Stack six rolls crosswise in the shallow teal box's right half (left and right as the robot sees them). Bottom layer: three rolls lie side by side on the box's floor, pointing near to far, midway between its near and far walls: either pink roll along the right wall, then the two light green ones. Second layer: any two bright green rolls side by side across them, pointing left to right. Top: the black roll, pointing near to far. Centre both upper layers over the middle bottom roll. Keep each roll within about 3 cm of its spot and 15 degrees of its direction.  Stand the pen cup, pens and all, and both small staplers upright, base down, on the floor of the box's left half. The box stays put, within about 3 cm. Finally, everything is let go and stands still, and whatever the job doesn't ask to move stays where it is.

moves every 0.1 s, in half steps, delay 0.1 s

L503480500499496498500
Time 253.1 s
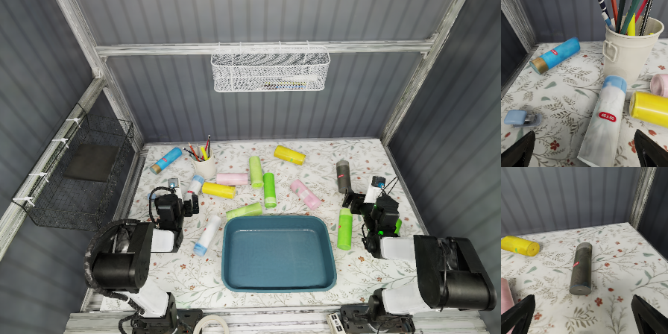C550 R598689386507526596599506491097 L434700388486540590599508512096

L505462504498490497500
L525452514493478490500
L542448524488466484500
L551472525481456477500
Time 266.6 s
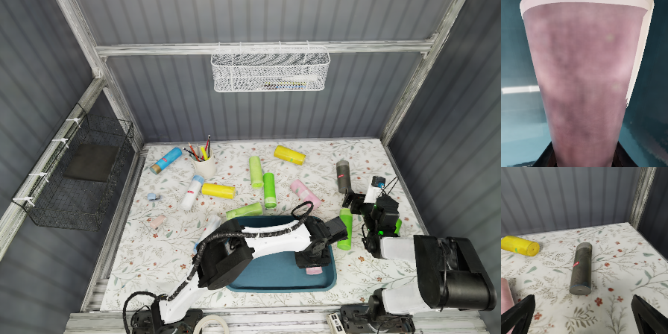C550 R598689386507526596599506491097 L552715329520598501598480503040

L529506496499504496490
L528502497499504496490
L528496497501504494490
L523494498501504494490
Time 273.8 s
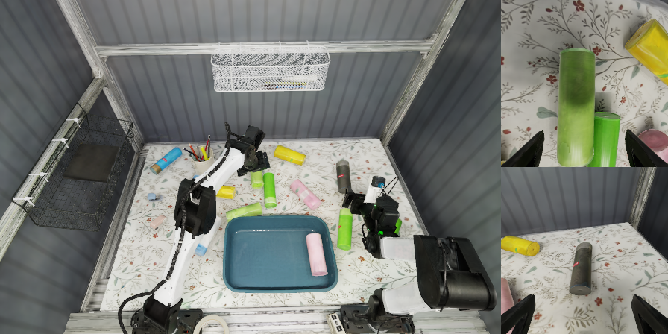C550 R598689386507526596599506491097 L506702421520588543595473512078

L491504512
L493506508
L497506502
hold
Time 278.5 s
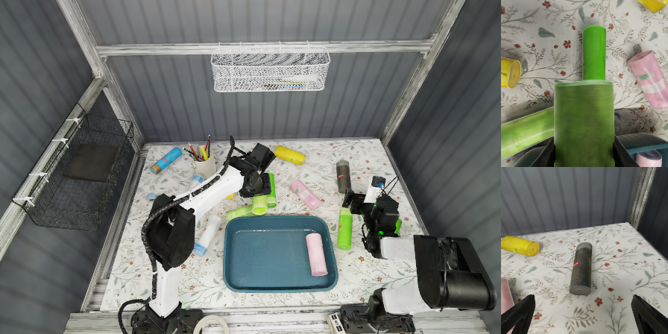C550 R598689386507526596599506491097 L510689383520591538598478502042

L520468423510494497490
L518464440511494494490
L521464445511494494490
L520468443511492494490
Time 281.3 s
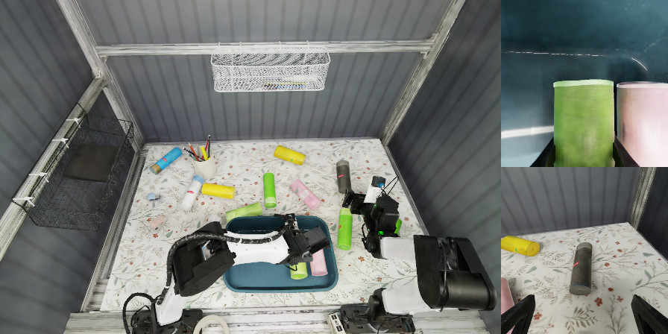C550 R598689386507526596599506491097 L540715340520590539598478500042

L512500499506496501490
L516496501506496501490
L511496502
L503496500
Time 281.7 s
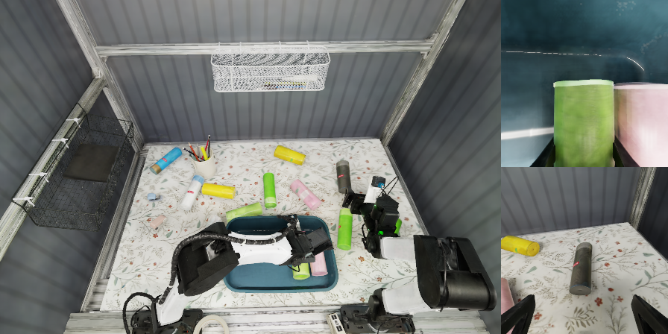C550 R598689386507526596599506491097 L543716340520589540598478500042

L496496498
L493496498
L493496498
L493496498
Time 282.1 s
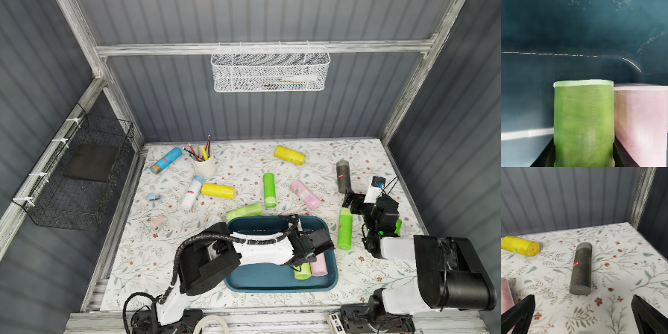C550 R598689386507526596599506491097 L543716340520589540598478500042

L494496499
L496496501
L498494501
L500494503
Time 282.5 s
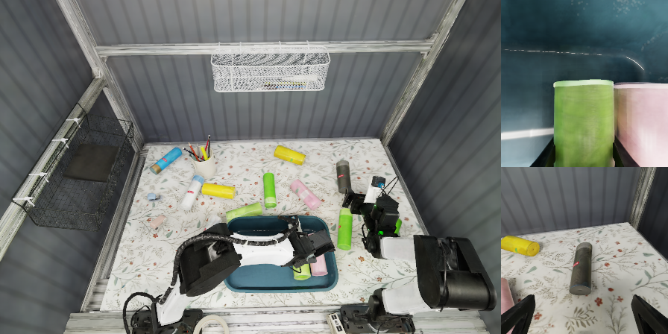C550 R598689386507526596599506491097 L542716340518589541598480501042

L501494502
L503494500
L503494500
L503494500
L503496500
L503496500
L503496500
L503494500
L503496500
L503496500
L503496500
L503496500
L503496500
L503496500
L503496500
L503496500
L498496501500500497520
L497496502500500497520
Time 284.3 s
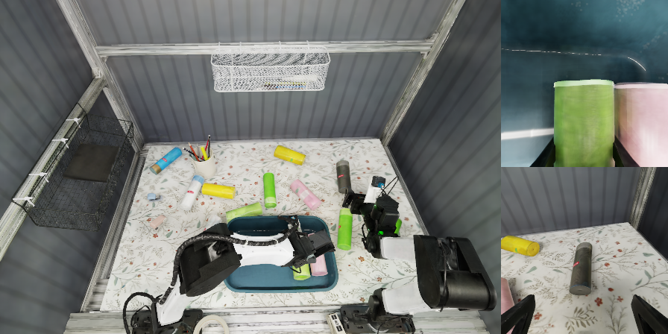C550 R598689386507526596599506491097 L542716340518589541598480501046

L496496501500500497515
L493504500
L486492498
L478478497
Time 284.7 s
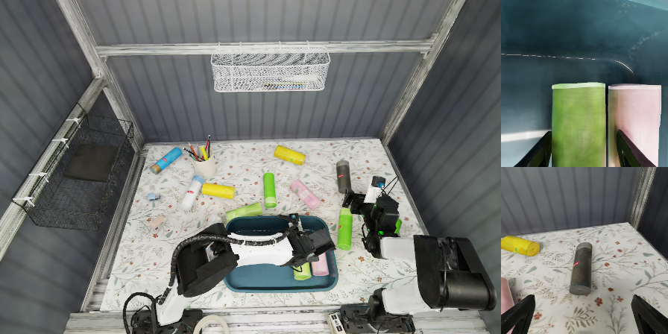C550 R598689386507526596599506491097 L543714340521588543597477501061

L470446497496504505500
L466424498496506505500
L462420506493522508500
L457426512489536508500
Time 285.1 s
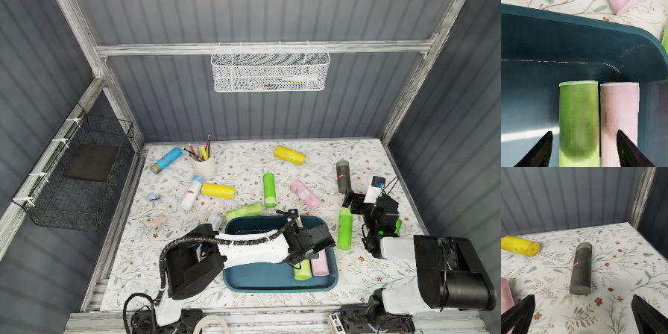C550 R598689386507526596599506491097 L542701340524587543597474498061

L444448529486546511500
L442464535484554512500
L440482539482560513511
L442492540481564511511
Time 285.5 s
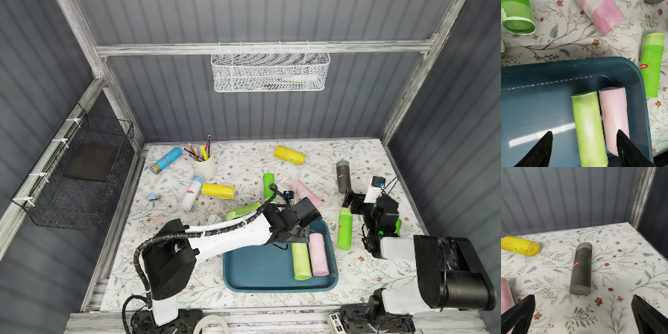C550 R598689386507526596599506491097 L534690349530589536595476481066

L441500538483566510505
L441504538482568509500
L443508537483568507500
L443514537482568506500
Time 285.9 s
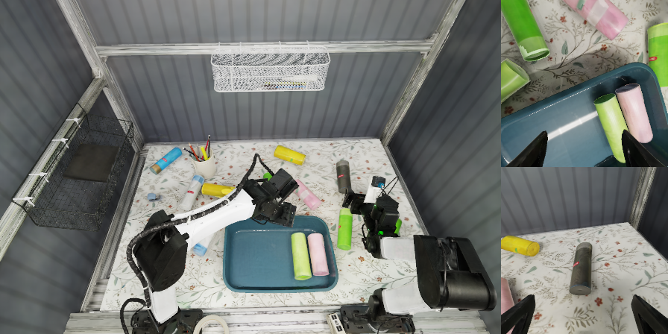C550 R598689386507526596599506491097 L523685360534591525588478459071

L443532537480568510500
L441546534477568512500
L441548531475568513500
L439546528476568511500
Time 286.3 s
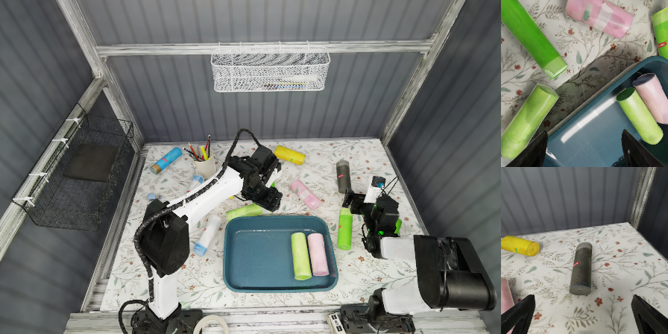C550 R598689386507526596599506491097 L514685372534593513575481437071

L437546526474568509500
L436552525474566509500
L455548503475550506500
L461558491475546506500
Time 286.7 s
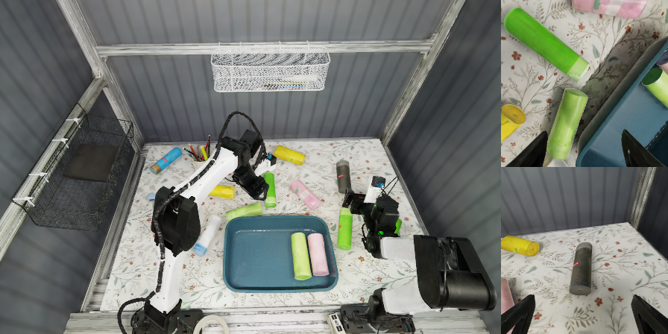C550 R598689386507526596599506491097 L505688382531595502558483420071

L469558488475542506500
L470560497476540505500
L476556495477528502500
L478558484477522502500
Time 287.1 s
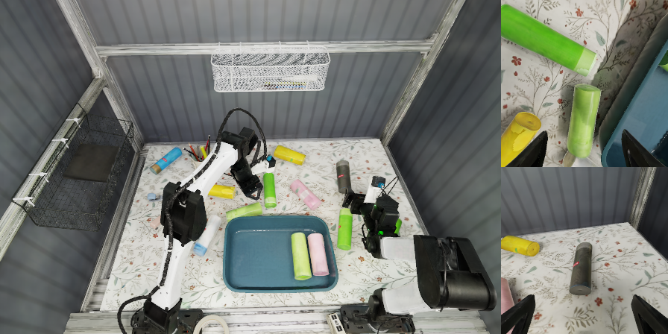C550 R598689386507526596599506491097 L501692385526596494543483411071

L488556477478518501500
L496556478482516499500
L497558480483514500500
L497560480481512501500
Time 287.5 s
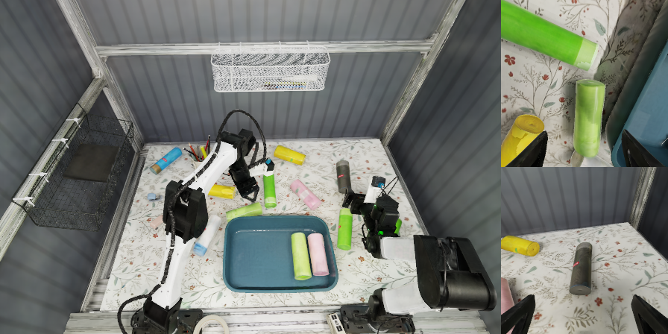C550 R598689386507526596599506491097 L500694384525596491537482409071

L499564481481510501500
L497566482481510501500
L497564482481510501500
L496556481481508501500
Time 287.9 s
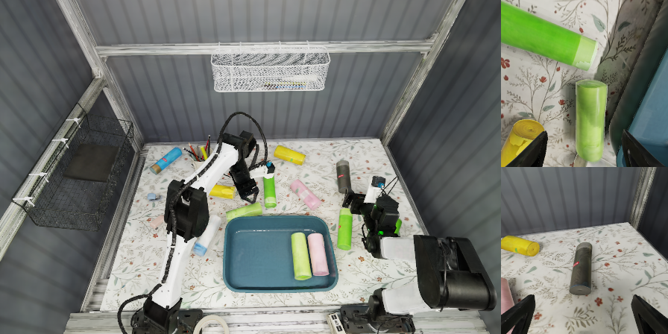C550 R598689386507526596599506491097 L500697384524597490533482407071

L496552481481504501500
L496546481483502500500
L496542481483502500500
L496542481483502500500
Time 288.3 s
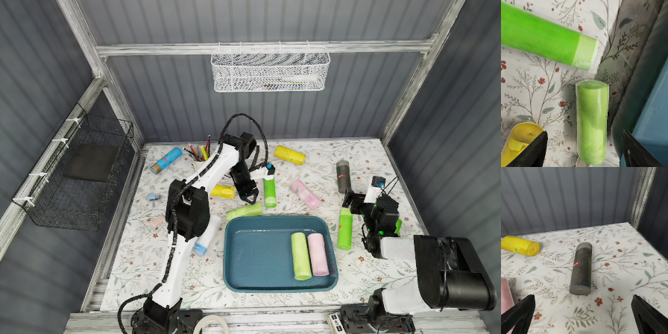C550 R598689386507526596599506491097 L500699384523597489532482407071

L496542481483502500500
L496538481483502500500
L500526483487500499500
L502508489492500499500
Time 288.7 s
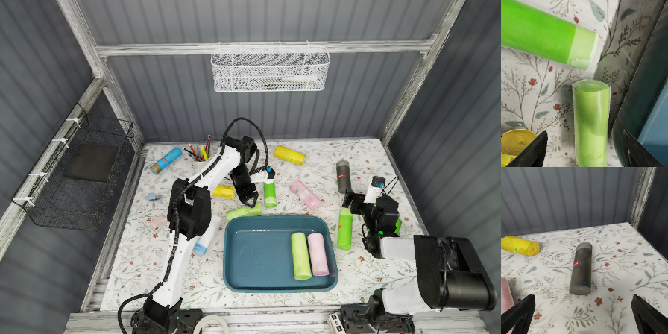C550 R598689386507526596599506491097 L500704383522596483531477408071

L502496493
L500494497
L501494502
L500496503
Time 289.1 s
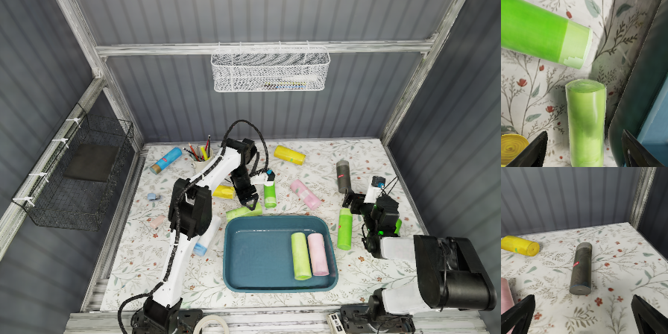C550 R598689386507526596599506491097 L500704381522596480531474408071

L501496504
L501496504
L501498504
L500500503
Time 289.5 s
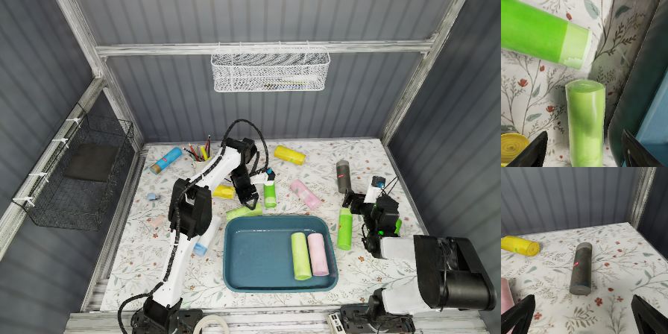C550 R598689386507526596599506491097 L500703382523596481531475408071

hold
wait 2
L483506497492496486493
L471508494484492472493
L474524489482492469500
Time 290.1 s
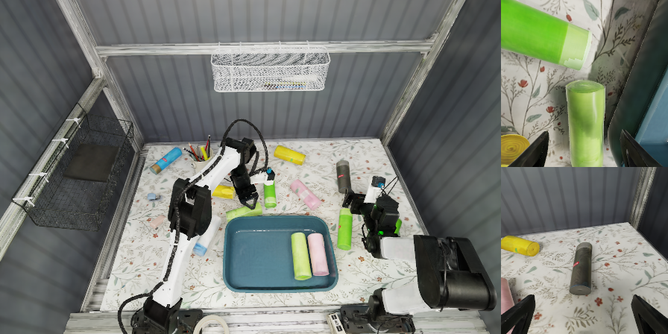C550 R598689386507526596599506491097 L498706381526594477531469410065

L493524490489494471500
L517518490498500474500
L533512491503502480500
L532506493507502485500
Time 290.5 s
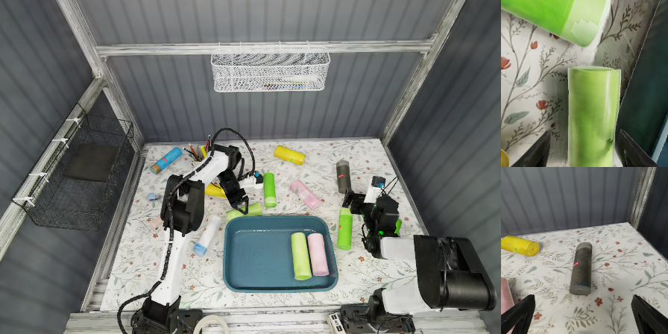C550 R598689386507526596599506491097 L494713379536588470532458415065

L530498497510502490500
L528498497510502493500
L526492498508502494500
L523490501508500494500
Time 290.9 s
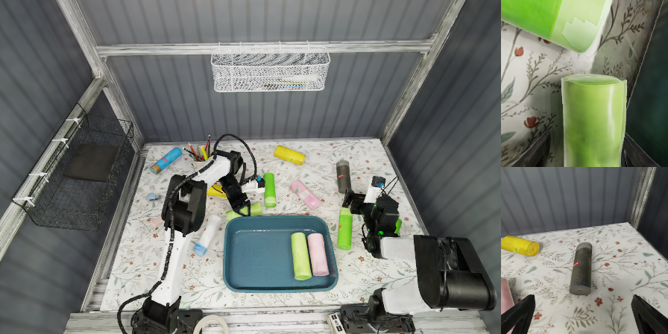C550 R598689386507526596599506491097 L496716378538588470531458414065

L520492497508500494500
L519494496506500495500
L518494494505500496500
L516494495
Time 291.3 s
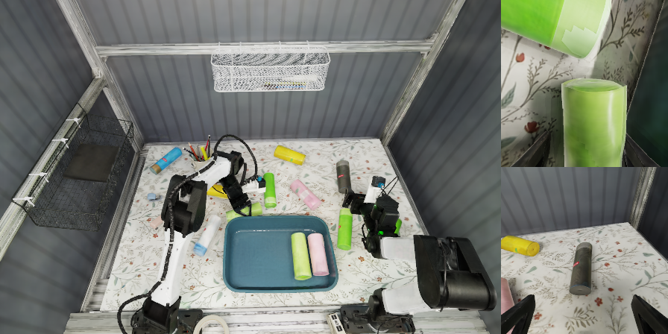C550 R598689386507526596599506491097 L497716378539588472531459414065

L516494495
L515494494
L515494494
L515494494
L514494495
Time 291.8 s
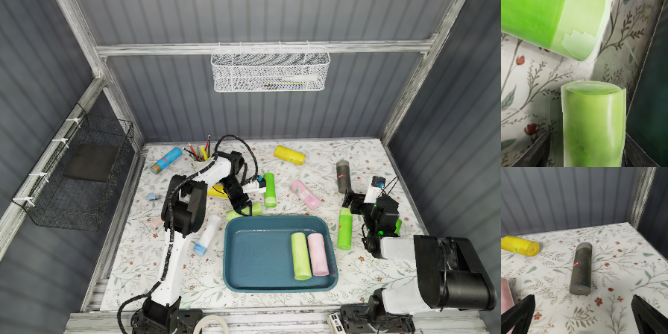C550 R598689386507526596599506491097 L498717378539588473530460414065

L508494497
L502494499
L498494501
L497494500
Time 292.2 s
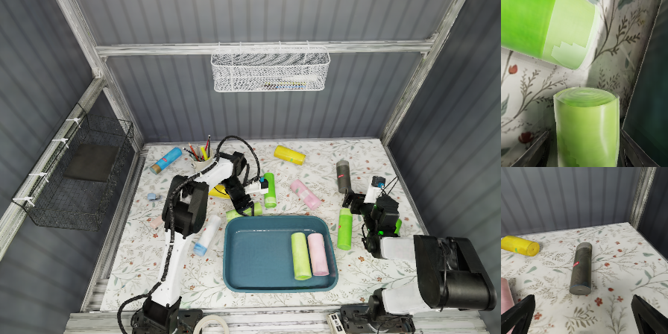C550 R598689386507526596599506491097 L499717377540588473530460413065

L497494500
L498494501
L498494501
L498494501
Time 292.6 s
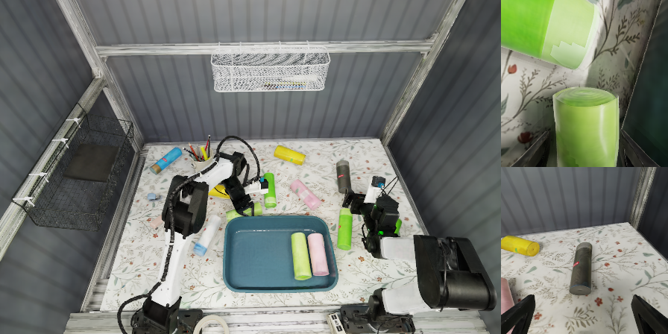C550 R598689386507526596599506491097 L499717377540588473530460413065

L498494501
L498494501
L498494501
L498494501
L500496503
L500496503
L500496503
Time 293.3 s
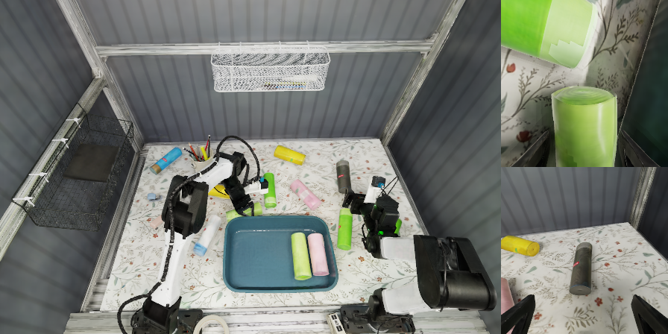C550 R598689386507526596599506491097 L499716377540588473530460414065

hold
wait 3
L500500503502500499464
L500500503502500499464
L501500502502500499481
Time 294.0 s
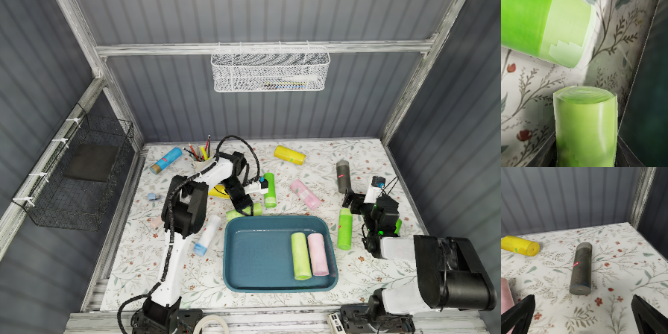C550 R598689386507526596599506491097 L499716377540588473530460413040

L501500502502502499489
L501500502502502499489
L501500502502500499489
hold
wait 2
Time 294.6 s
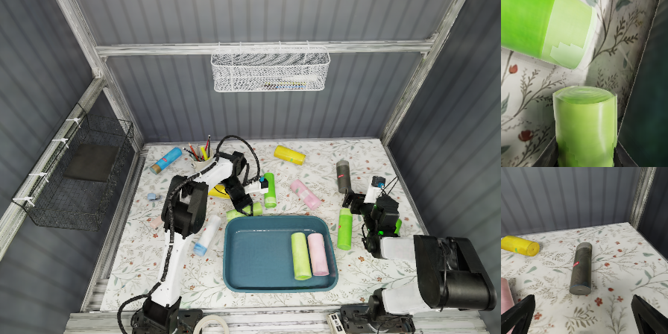C550 R598689386507526596599506491097 L499716377540588474530460413040

hold
hold
L498502497
R493504490484502499475 L494478502
R487508479469506498475 L489454506
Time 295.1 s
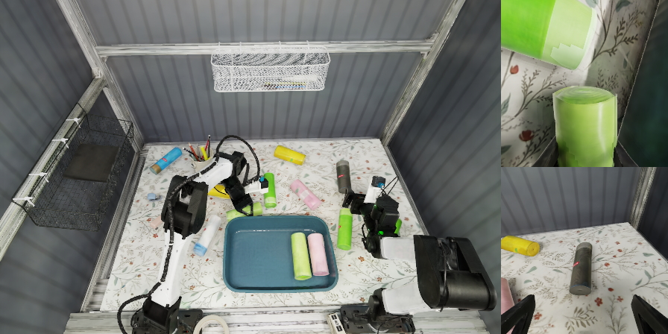C550 R598690386507528596599506491086 L499716377540588473529460413040

R482506476462508498487 L486426511
R484512472457508499500 L481406514
R491536467453510500500 L477406509
R493548460448512501500 L476408501497492502490
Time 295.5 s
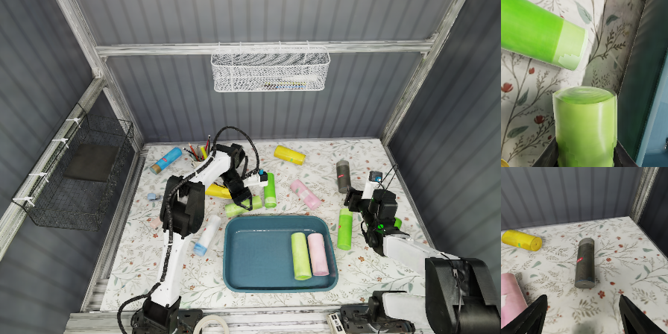C550 R595687384508540591599504489073 L498704381541588476529463412040

R489542458447512499500 L475410493494486505490
R491528464457510499500 L481426491494484505490
R492522462454512499500 L499442476496470505490
R492524456450512500500 L518460457496458505490
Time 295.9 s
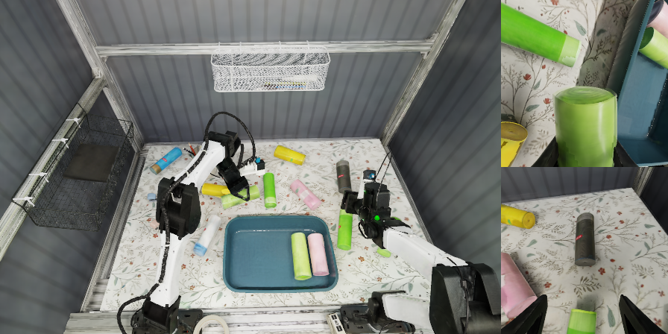C550 R592691381511559580599501485073 L496692381542588480534463413040

R487524452446512500500 L535478442499448506490
R486530448441514501500 L556488451506444505490
R486542441436514500500 L563500461509440506490
R488542437434514499500 L561508472512436506490
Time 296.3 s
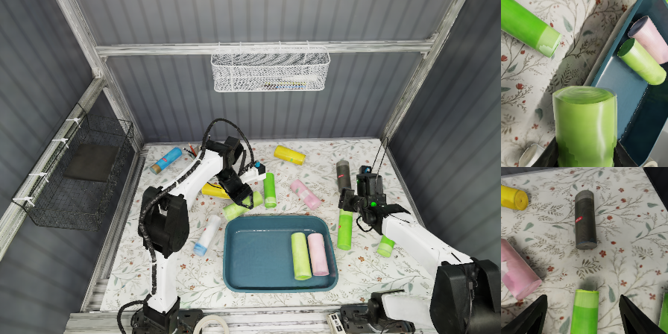C550 R589691378513575564598499482073 L502688366544589487553463424040

R490538436436514500500 L556510478512432506490
R489534434437514499500 L557508480513432508490
R489534434438512501500 L559504482513430508490
R486532433438512501500 L556506481513430508490
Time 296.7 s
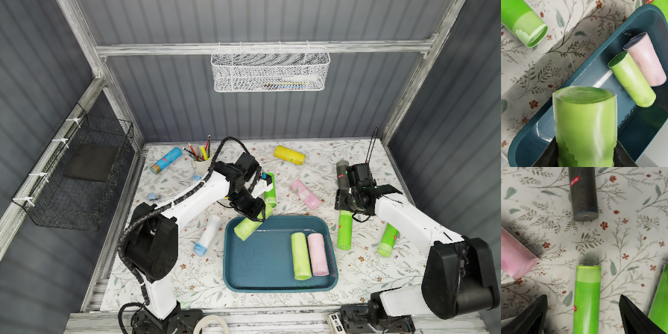C550 R586695373515590541597494478073 L510689355541591500573467440040

R488530437442510503500 L552514479512428509490
R489528441447510502500 L548518477512426509490
R491524444454508502500 L541532482512426509490
R492520452460506502500 L537542486510426507490
